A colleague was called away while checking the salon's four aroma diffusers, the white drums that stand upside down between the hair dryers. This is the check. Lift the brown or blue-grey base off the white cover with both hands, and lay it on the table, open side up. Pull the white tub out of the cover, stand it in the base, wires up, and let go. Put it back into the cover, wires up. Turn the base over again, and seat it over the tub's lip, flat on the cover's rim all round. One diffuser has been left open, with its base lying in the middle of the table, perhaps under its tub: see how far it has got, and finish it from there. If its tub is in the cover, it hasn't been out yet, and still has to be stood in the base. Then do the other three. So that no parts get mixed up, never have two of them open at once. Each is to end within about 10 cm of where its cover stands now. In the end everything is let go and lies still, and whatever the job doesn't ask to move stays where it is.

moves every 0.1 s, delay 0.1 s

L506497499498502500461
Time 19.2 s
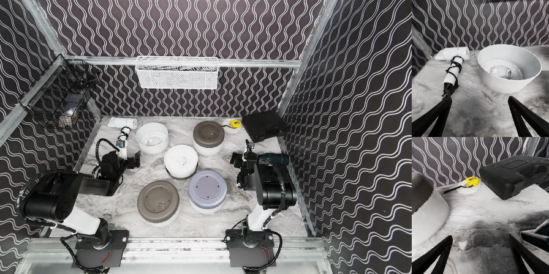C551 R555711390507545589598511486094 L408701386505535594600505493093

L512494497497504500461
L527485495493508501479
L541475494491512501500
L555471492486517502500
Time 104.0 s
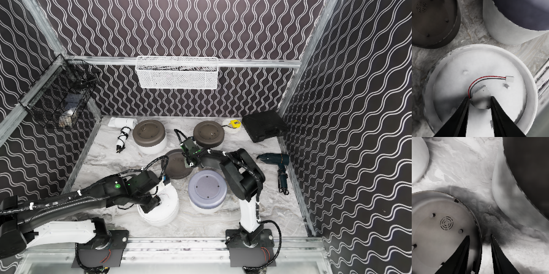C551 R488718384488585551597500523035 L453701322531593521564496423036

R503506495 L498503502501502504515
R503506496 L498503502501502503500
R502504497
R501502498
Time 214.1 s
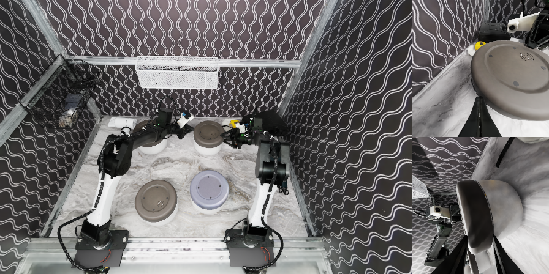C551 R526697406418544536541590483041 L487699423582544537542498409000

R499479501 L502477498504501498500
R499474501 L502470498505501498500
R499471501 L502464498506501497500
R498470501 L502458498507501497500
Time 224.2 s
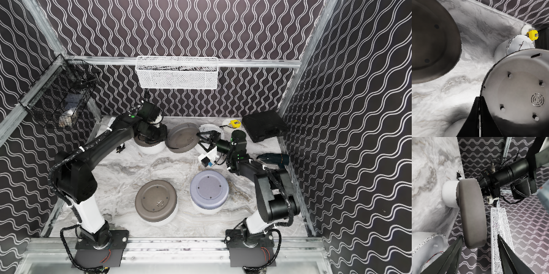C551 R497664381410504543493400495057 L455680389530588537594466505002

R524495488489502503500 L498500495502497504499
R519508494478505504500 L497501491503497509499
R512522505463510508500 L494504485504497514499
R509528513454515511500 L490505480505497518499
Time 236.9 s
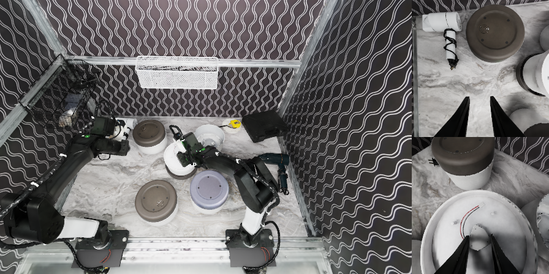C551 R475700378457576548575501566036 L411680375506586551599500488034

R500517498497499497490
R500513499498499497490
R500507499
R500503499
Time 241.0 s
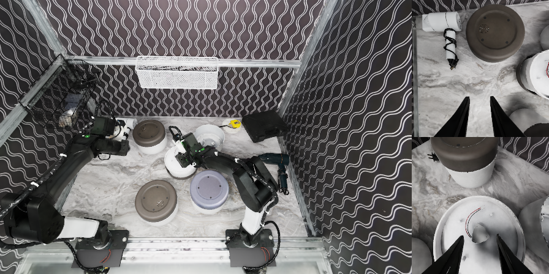C551 R475700378457577547573499569055 L411680375506586551599500488034

R499517502500498496500
R499515503500498497500
R499513503
R499511503
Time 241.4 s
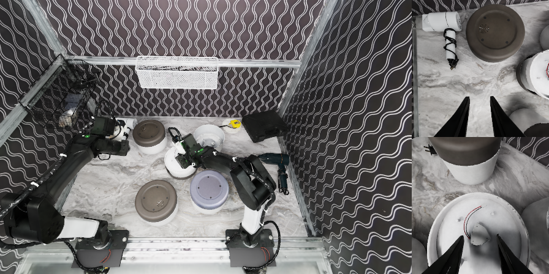C551 R475703378458578546571497570055 L411680375506586551599500488034

R499509503
R500509502
R500509502
R500508502
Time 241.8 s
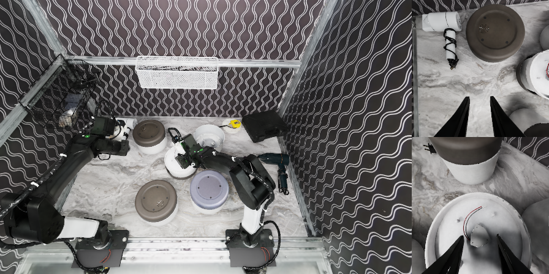C551 R474703378458578546571497570055 L411680375506586551599500488034

R501506501
R502504500
R502502500
R502502499
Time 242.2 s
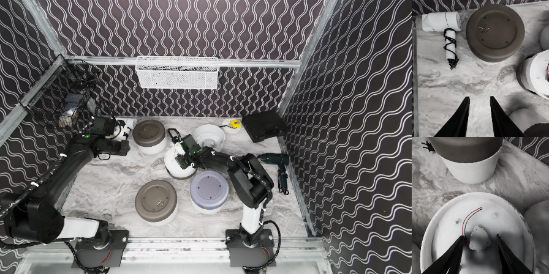C551 R474705379458578546571497571055 L411680375506586551599500488034

R502502499
R502502498
R502502499
R502502498
R502502499
R501501499
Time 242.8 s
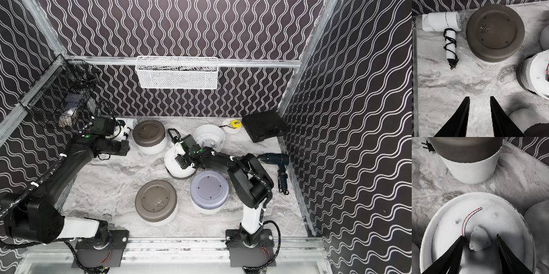C551 R474705378458578546571497571055 L411680375506586551599500488034

hold
hold
R500500500500500499468
R500500500500500499468
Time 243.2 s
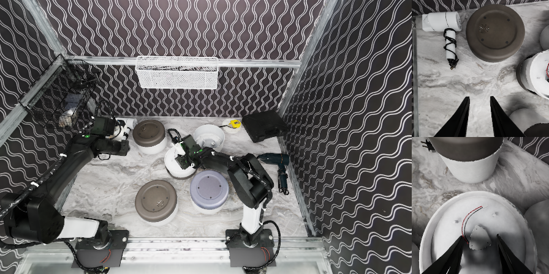C551 R474705378458578546571497571039 L411680375506586551599500488034

R500499500500500500484
R500499500500500500488
R500491500499500500488
R500483500499500501488
R500466500
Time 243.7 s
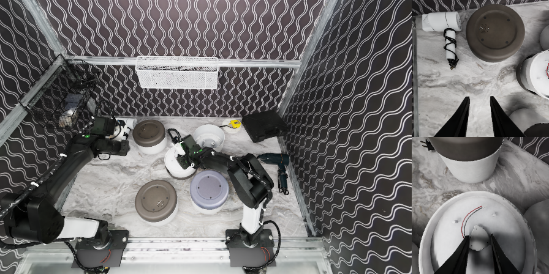C551 R474705378459579545571497571036 L411680375506586551599500488034

R499449500499500503490
R498432501500500505490
R498422501501500507490
R500428499501501507490
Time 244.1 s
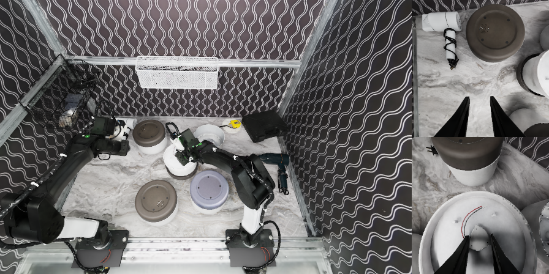C551 R474695378459580543570498571036 L411680375506586551599500488034

R503441498499501506490
R512463503498502504490
R518477509498503503490
R529484521499505502490
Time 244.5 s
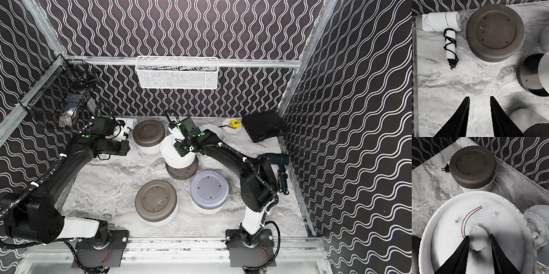C551 R474681380456579543571500571036 L411680375506586551599500488034

R534484531500505503490
R538482542502505503490
R540485547502504503490
R542492548501503502490
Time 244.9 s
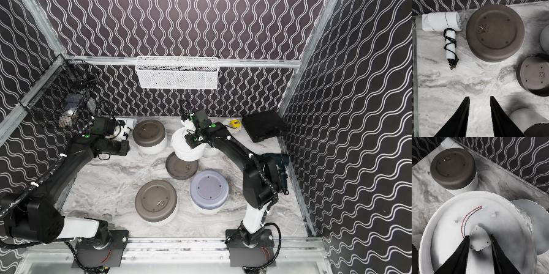C551 R489678393460579547578501563036 L411680375506586551599500488034

R542495547501502502490
R539494544501501502490
R535492541502500503490
R527492534502499503490
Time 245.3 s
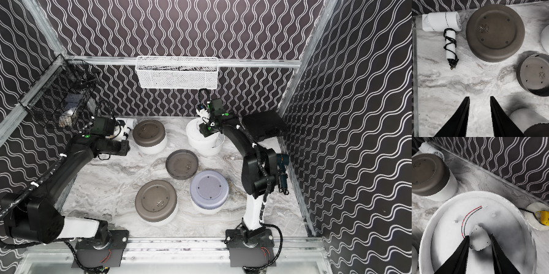C551 R504679408464579549582502557036 L411680375506586551599500488034

R521495527502498503490
R511500516502497503490
R503503509502497503490
R498503505502497503490
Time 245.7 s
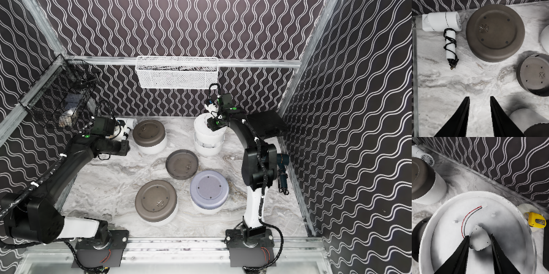C551 R511680414464579549582502557036 L411680375506586551599500488034

R496505504502498503490
R497504504502498503490
R497501504502499503490
R497497505502499503490
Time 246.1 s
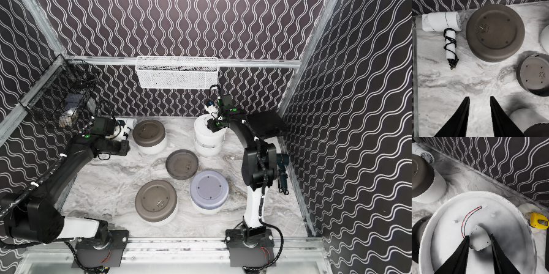C551 R511682414463579549582502558036 L411680375506586551599500488034

R497497505502499503490
R497497504502499502490
R497497504502499502490
R498498504502499502490
R499498503
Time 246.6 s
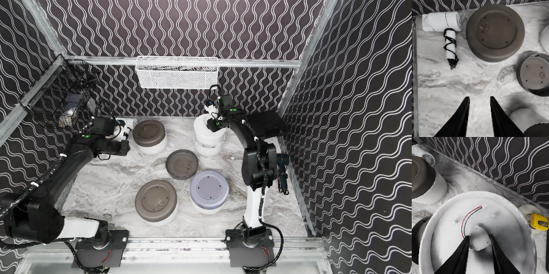C551 R510682415462578549581502558036 L411680375506586551599500488034

R499499502
hold
hold
hold
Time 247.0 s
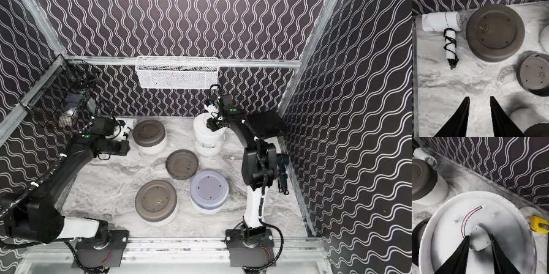C551 R510681416461577550581503559036 L411680375506586551599500488034

hold
R502502499500501500490 L506504501
R502503499501502501490 L513507502499500499500
R503508498501504502490 L525515503499499498500
R503509497502506504490 L535520505
R502502499503506504490 L531518506501497498500
R501495501505505504490 L531516508503495498500
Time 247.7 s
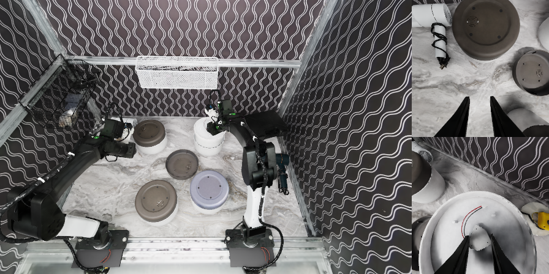C551 R510689414462579548582505557036 L419685374508588548599499486034

R500489504507505504490 L531515510504493497500
R500491503507504504490 L536517511504493497500
R500489502506504504490 L527512510504494497500
R500488502506503504490 L527512510504492497500
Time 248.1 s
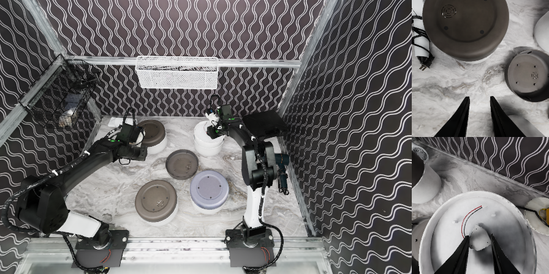C551 R510695414461578549584507554036 L430692375508588547599498487034

R499488503506503504490 L529513510505492497500
R499492502506502503490 L535517510505492497500
R499490501505502503490 L529514509504493498500
R499489502505502503490 L524511509504492497500
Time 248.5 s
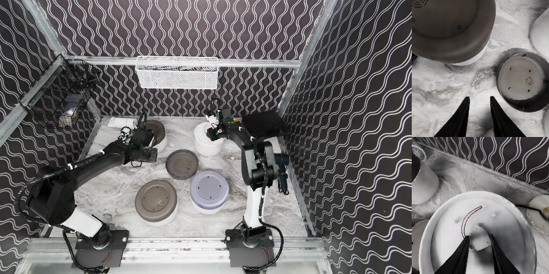C551 R510699414461577551584508553036 L441699376508587548600496491034

R499489502504501503490 L521508509505492497500
R499490502504501503490 L521506510505493497500
R499491501503501502490 L521504509505494497500
R499493500503502502490 L517502509505494498500
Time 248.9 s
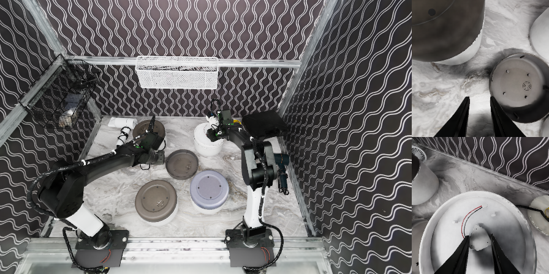C551 R510699414460576552584508553036 L446703377506587549600495496034

R499492500503502502490 L513497510505495498500
R499493500502501502490 L512495510505496498500
R499491501502501501490 L512494510505496497500
R499491501503501501490 L513494510505497497500
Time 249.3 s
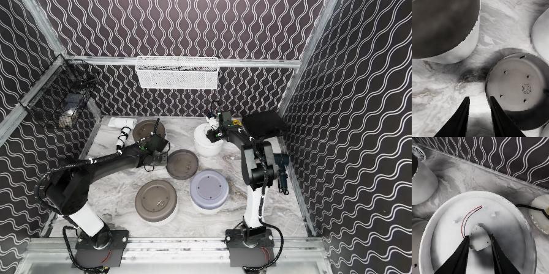C551 R510701414460575552584508553036 L449705377505587550600495499034

R499492501 L514496509505497498500
R499494501 L514496509505497498500
R500494500 L511494509505497498500
R500494500 L508492509505497498500
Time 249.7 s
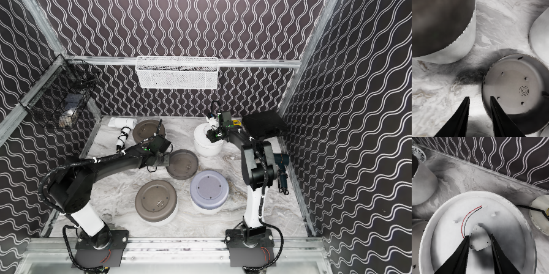C551 R510701414460575553584508553036 L451707377505586550600494500034

R500494500 L506491509505498499500
R499493500 L506491508504498499500
R499493500 L506492507504499499500
R500493500 L506492507504499499500
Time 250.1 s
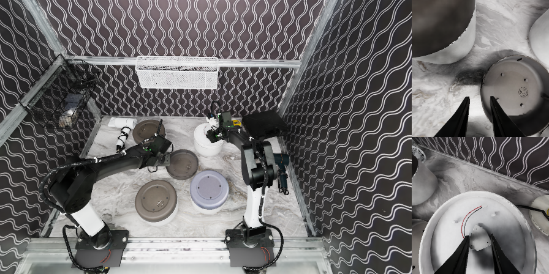C551 R510701414460574553584508553036 L451706378505586551600494501034

R500493500 L505494505503499499500
R500493500 L503496504
R500493500 L501498502
R500493500
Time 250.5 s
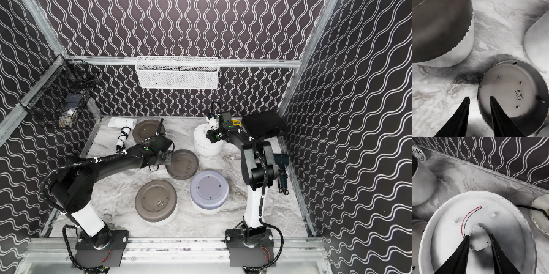C551 R510701414460574553585508553036 L453705379505584554600493502034

R500493500
R500494500
R500496500
hold
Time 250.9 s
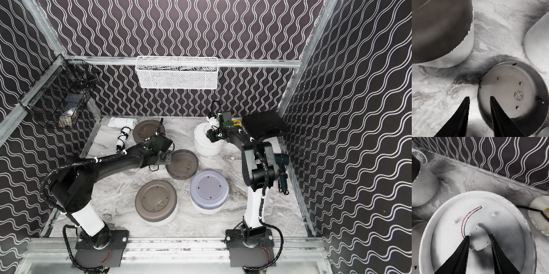C551 R510700414459573554585508553036 L453704380505584554600493502034

hold
hold
R501502500499502500490 L500502499
R503502501499503500490 L500504499499500501500
R505502502498505499490 L500508498498500502500
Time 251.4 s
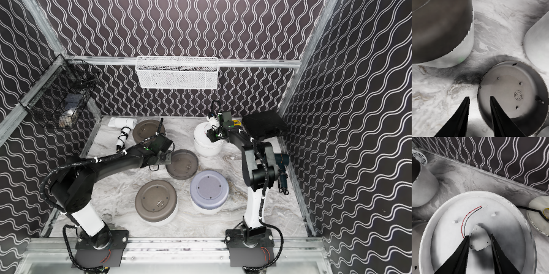C551 R510699414460573555585508552036 L453704380505584554600493502034

R507502502498507499490 L500513497497500504500
R507503502498506499490 L499516497496500504500
R506504502498505498490 L499517497496500505500
R504503501499503499490 L498511498497500503500
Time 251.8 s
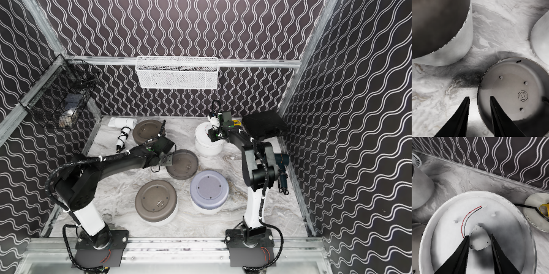C551 R512700415464574556588508547036 L453709379502586551600496502034

R502505500499501498490 L498510497497500503500
R501506500499499498490 L497509497497500503500
R501507500 L497510497497500503500
R501507500 L497509497497500503500
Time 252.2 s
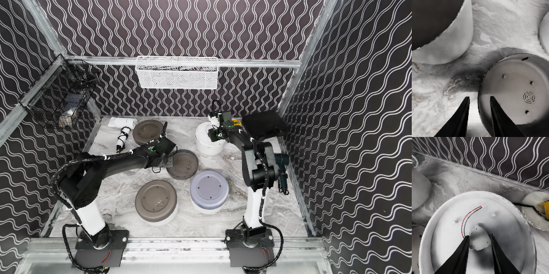C551 R513700415465574557589507546036 L453712379501587550600498502034

R500508500499497497490 L497508497497500502500
R500509499500496496490 L497508497497500502500
R500510500500495496490 L497509497497500503500
R500511500500495495490 L497508497497500503500
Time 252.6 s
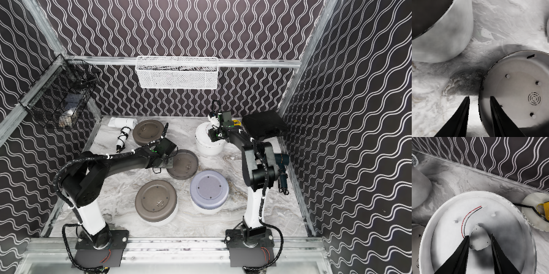C551 R513700415465575557588506547036 L453714378500588548600499502034

R500512500500494495490 L498506497498500502500
R500511500499495496490 L498503498
R500512500499497497490 L498502498
R499511500498498498520 L498502498
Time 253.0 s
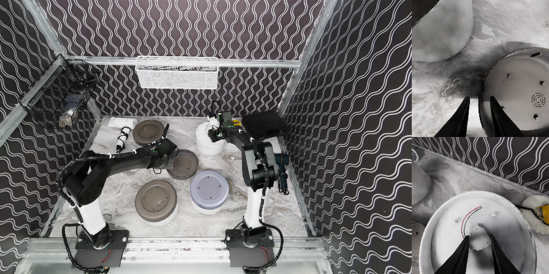C551 R513700415465575557586502550036 L453715378499588547600500502034

R499511500498498498520 L498502498
R500511500498498498515 L498501498
R500511500498499499500 L498501498
R500511500 L498501498
